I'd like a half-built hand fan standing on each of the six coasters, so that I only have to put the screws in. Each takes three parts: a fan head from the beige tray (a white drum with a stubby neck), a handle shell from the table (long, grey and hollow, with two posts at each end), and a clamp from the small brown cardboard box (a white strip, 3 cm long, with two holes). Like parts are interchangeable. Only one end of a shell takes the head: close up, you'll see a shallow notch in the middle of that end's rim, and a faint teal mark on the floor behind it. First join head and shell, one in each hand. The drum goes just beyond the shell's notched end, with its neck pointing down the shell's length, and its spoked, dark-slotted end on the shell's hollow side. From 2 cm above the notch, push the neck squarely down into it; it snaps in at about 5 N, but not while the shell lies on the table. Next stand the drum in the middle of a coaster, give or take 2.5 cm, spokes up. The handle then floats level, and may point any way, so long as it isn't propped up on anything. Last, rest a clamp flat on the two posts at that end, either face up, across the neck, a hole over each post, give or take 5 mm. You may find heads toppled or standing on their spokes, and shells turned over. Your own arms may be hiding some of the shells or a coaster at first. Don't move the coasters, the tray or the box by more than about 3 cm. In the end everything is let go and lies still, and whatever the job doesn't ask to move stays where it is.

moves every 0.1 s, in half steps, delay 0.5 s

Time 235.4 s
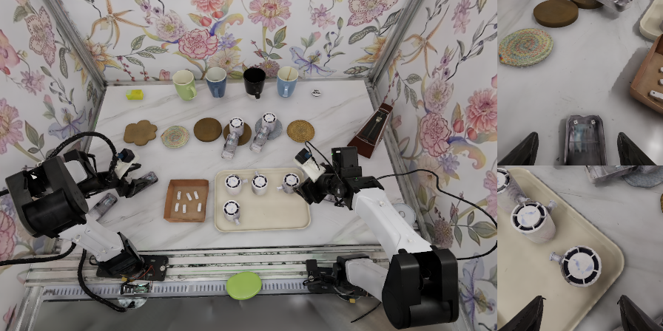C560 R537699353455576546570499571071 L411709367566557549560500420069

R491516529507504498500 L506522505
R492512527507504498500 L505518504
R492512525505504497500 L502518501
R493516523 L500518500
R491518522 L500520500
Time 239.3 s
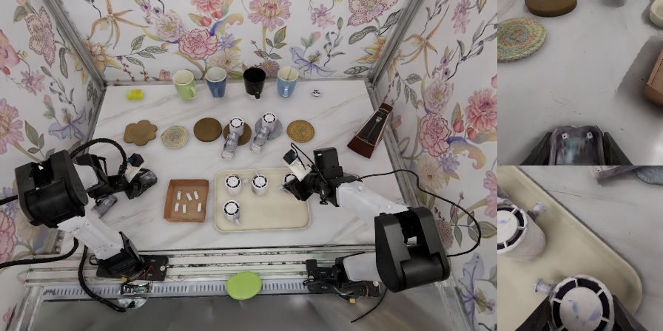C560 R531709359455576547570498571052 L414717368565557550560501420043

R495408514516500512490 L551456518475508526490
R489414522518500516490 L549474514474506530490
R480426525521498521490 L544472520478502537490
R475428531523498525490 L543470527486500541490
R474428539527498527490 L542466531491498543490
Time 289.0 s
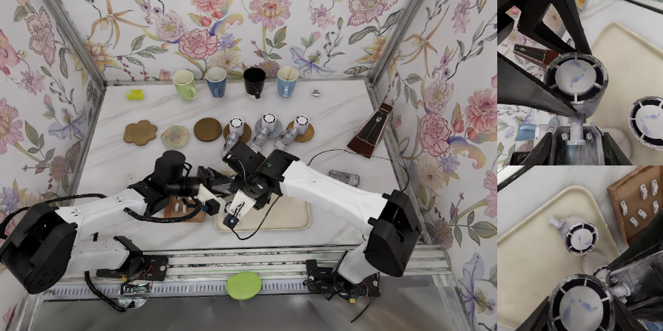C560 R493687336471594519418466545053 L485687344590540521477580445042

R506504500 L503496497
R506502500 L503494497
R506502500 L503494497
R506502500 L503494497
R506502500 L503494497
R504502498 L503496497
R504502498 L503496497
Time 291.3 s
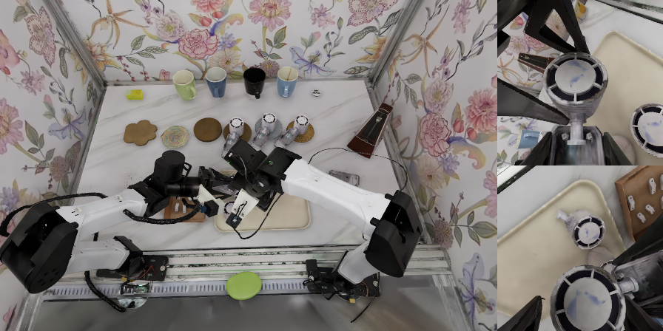C560 R496685336475595519417469546073 L486685343592536517478582447042

R531516492487512521500 L464510551479476487490
R526512501490512526500 L457510552476474485490
R524508503493512526500 L458514548478476486490
R527508508493514526500 L453518547475474483490
R523508510493514526500 L450518544473476482490
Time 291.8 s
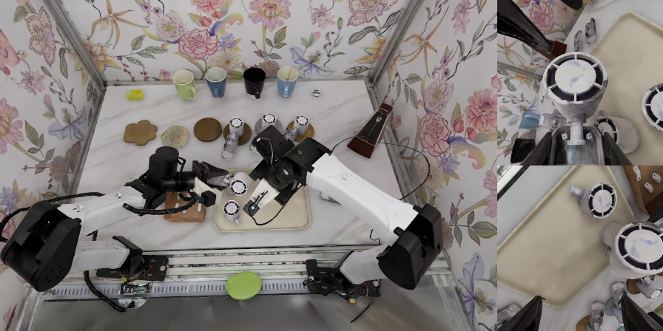C560 R511682338475595517427469561073 L480686351589536527486579441042

R520508510494512524500 L452518540475478483490
R525508514494514522500 L445520542475476483490
R522506517493514523500 L445520542476476482490
R522504517494514522500 L446520540478478483490
R525506520494514522500 L440524541476476485490
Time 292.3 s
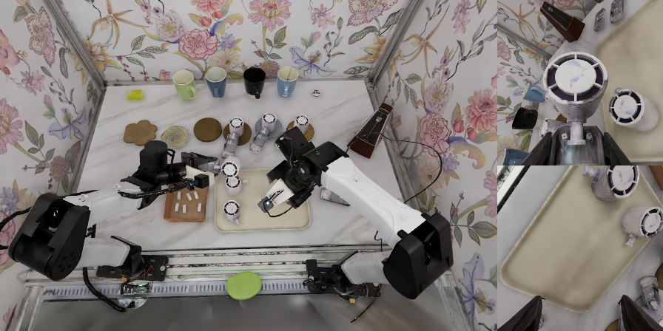C560 R521688339470595513437471572073 L472686363586532539503574432042

R525510520491512522500 L439522539475476483490
R526512522490512520500 L440520541478478483490
R527514524490512520500 L438520544478476483490
R527512524490512520500 L435518547480476483490
R530508524490514520500 L432514547480476483490
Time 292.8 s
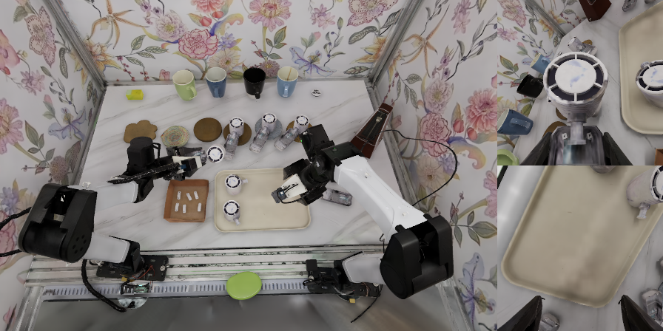C560 R530693343466593512451471582073 L460689373580531551522564426042

R533506526491514522500 L428516546480476483490
R535502530491514522500 L428518543480476483490
R533496535494514522500 L430520540480478483490
R536494537497516521500 L429522539478476483490
R539494531496516523500 L427520540478476483490
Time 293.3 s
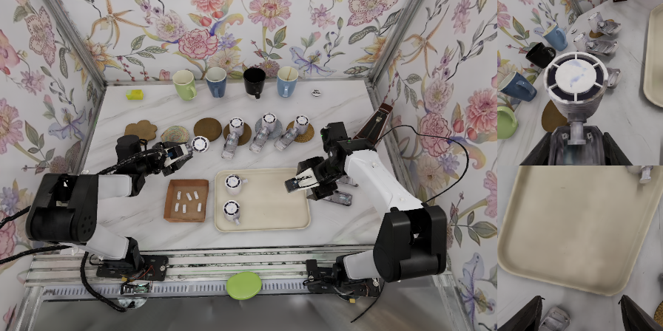C560 R540697348462592510465476590073 L447693382573532561541552425042

R539496526496516523500 L433520534476476485490
R541496526496516523500 L430526531472476483490
R541494523494516524500 L427530529469474481490
R535490520496514523500 L431532527470474482490
R538490520496516526500 L427532526468472482490
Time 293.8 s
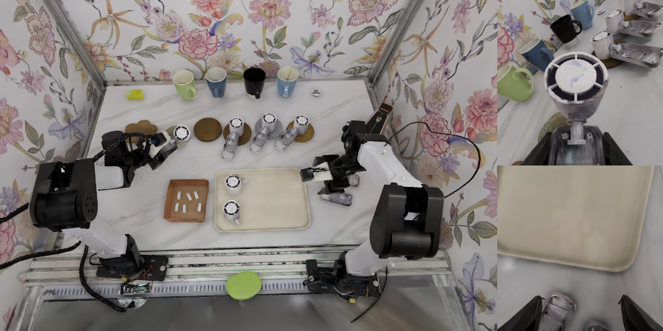C560 R551702354457590509479481596073 L431696391563533570557541429042

R539488519496518526500 L424530526465470482490
R534488516496516526500 L429528523468472485490
R534484516494518524500 L423530521466470484490
R531478516492518527500 L422536516464468484490
R524476515493516526500 L430536513466472484490
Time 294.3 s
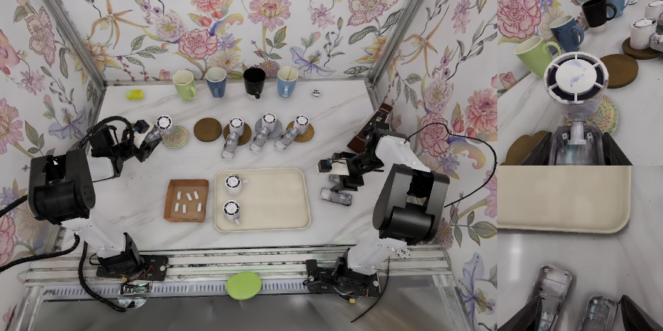C560 R563705358452587511494485599073 L417696399554536576571529436042

R522478517492516525500 L428546509466470484490
R514478512490516526500 L435556504469472484490
R512478513490516526500 L436562503469474484490
R505478510493512523500 L452554500475480486490
R493488505494508519500 L470550498482486490490
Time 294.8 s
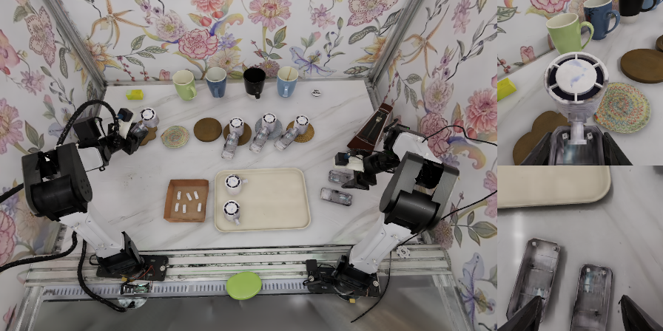C560 R574706362446583513509490599073 L403696405544543579582516446042

R482494503497506516500 L486550495488492495490
R479498503498506514500 L493554496491494495490
R479500503498506514500 L493552496493494496490
R479504503498504514500 L494548495494494498490
R480506504498504514500 L495544490494496498490
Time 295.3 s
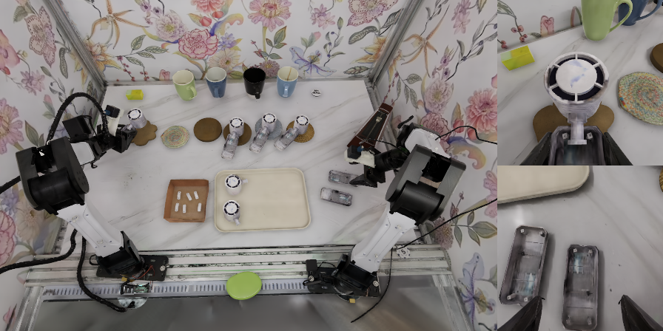C560 R581707365441580514517495598073 L392702407536550578590504456042

R480506504499504513500 L495546490494496498490
R480506504499506513500 L498548490494496498490
R480502504499506513500 L496546489494496498490
R480498504499504513500 L496540489493496496490
R482496505499504513500 L498532490494496498490
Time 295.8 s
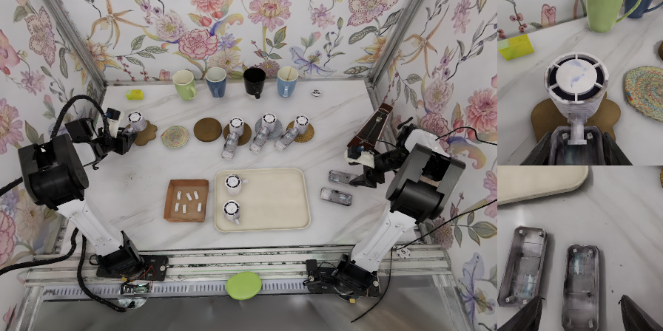C560 R581708365440579514518497598073 L391706407535552578591502458042

R482494503499504513500 L498530490494496498490
R482492503501504511500 L498530490494496498490
R482492503501504511500 L499530489493496496490
R485492502501504511500 L499528489493498496490
R487492502501502508500 L498518493
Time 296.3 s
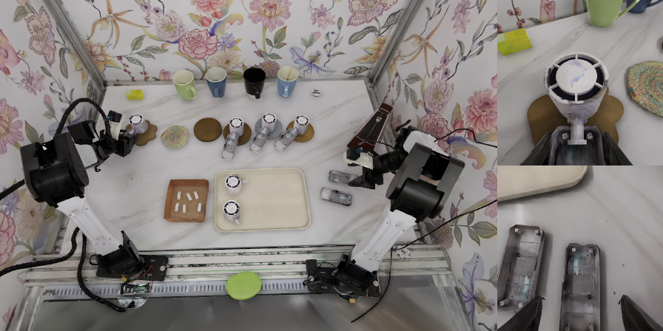C560 R580710365440579514519497598073 L391709407535552578591502458042

R492496501 L497506497
R494498498
R497500497
R498500496
R498500496
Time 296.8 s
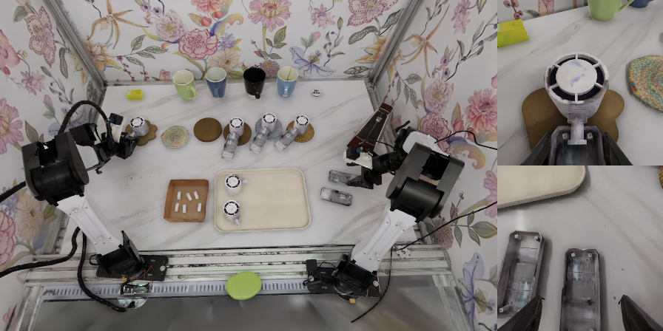C560 R579710365437576515521498598073 L391712406535553577591500459042

hold
hold
hold
hold
hold
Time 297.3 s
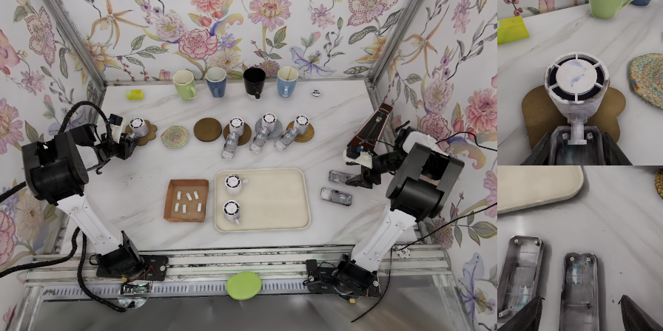C560 R578709366436575516522498598073 L391713406535554577591500459042

L500502500500500500514
L500504500
hold
L501504498500500500488
L501506498498500499487
L503506497498500499493
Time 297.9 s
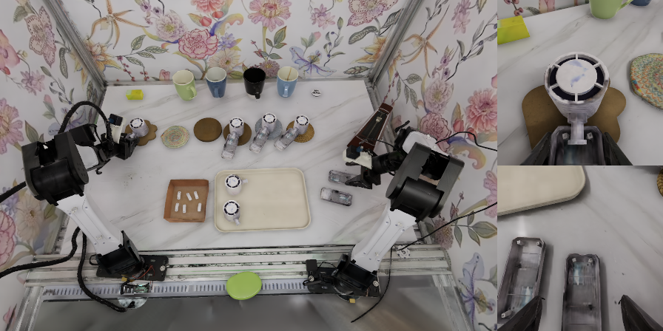C560 R578709365436575515521499598073 L390713406535554577591500459042

L501506496
L501506496
L501506496
L503506497
L501506498
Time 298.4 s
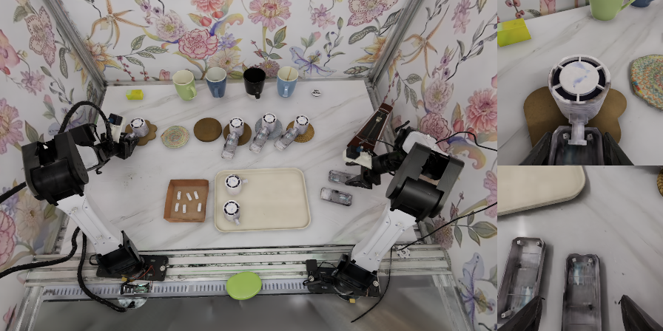C560 R578709365436575515521499598073 L390712406534553578591501459044

L500506497
L501506498
L501506498
L501506498
L501504498
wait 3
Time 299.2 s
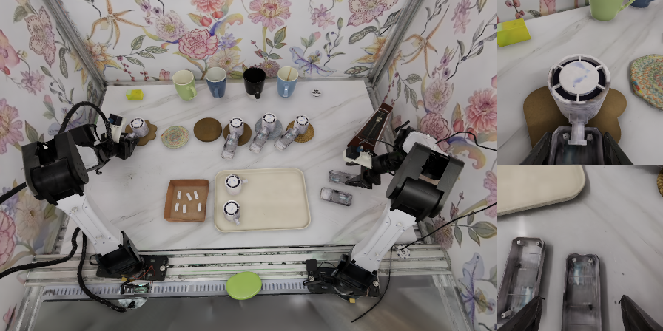C560 R578709365436575515521499598073 L390713406535553578591500459044

hold
R492516503 L500498500500500500526
R482530505501502498500 L500498500500500500526
R479546506 L500496500502500501515
R479556503 L499496502
R489546506 L495476496
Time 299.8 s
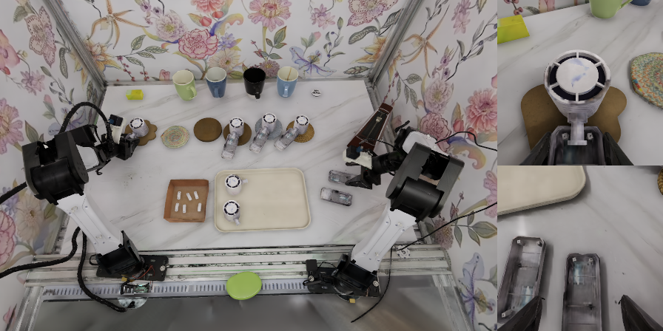C560 R578709365436575515521499598073 L390713406535553577591500459043

R496536507 L494458492
R499526507 L491444489
R499518504 L490444494506500502500
R497514500 L491446495506502502500
R497510497 L495454496506502502500
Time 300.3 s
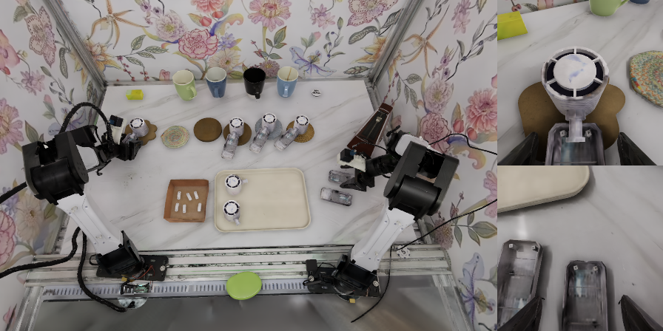C560 R575715365436576514520499598073 L391714406535554577591498459069

R497508497 L497452497506504502500
R495508496 L496446502509504505500
R497506497 L496446502510504506500
R497504500 L495444503512504505500
L493444505512504505500
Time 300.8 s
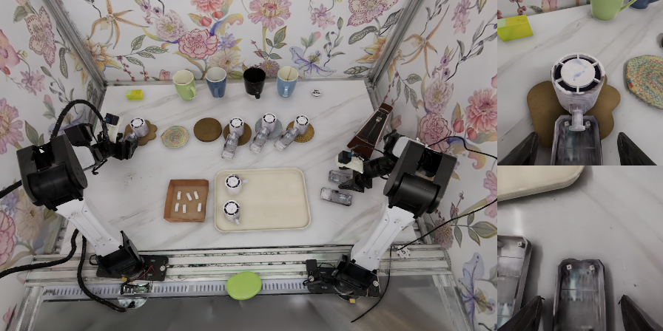C560 R575718366437576516521497598073 L390710403534555576592496461069

L492446506512504505500
L495452509512506505500
L496454510513506506500
L498456511513506506500
L498456511513506506500
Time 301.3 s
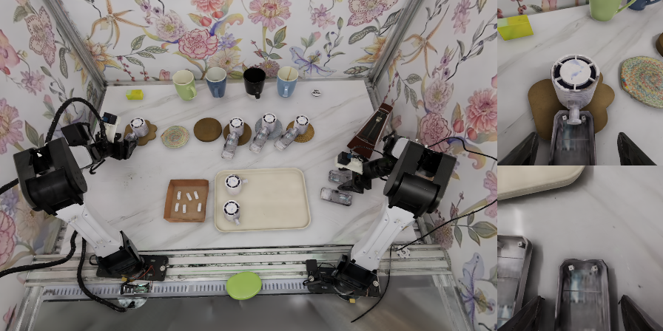C560 R575719366437576516522498598073 L389707401534556575592495462069

L498456511513506506500
L497456513513506506500
L497460513513504506500
L498474509510504504500
L500492503
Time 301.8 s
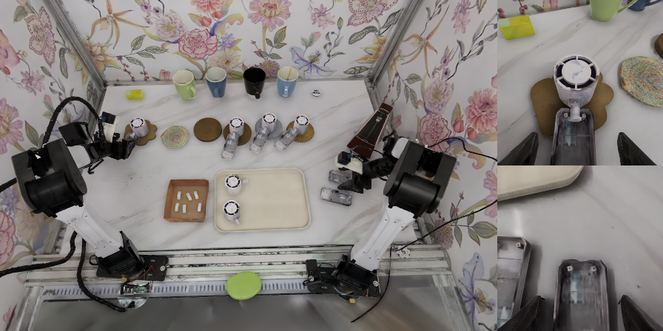C560 R575719366437576516522498597073 L389706401534557575592494462069

hold
hold
hold
hold
hold
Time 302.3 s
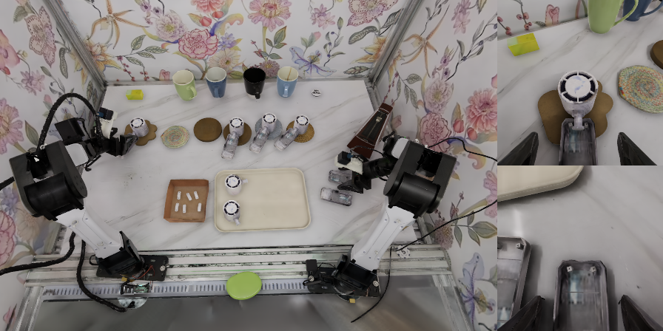C560 R575719366436575516522498597073 L389701402535554577591499459069

L500504500
L498504499
L498506499
L498506499
L501506498
